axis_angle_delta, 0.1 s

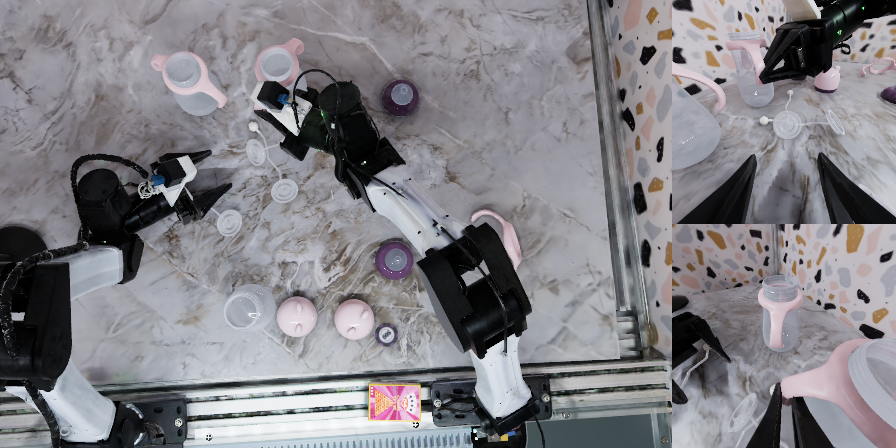R 499 44 89, 45 81 -38, 88 -48 2, 11. L 413 137 43, 47 -85 -24, -87 -49 0, 61. Camera 221 -45 943, 10 -2 -99, -6 -100 1

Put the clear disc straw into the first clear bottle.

right position: 0.3 -0.3 -0.7; rotation: -0.19 0.30 -0.94 1.6; gripper: 2.8
left position: 0.1 -0.4 0.4; rotation: -0.35 -0.80 -0.49 1.7; gripper: 6.2
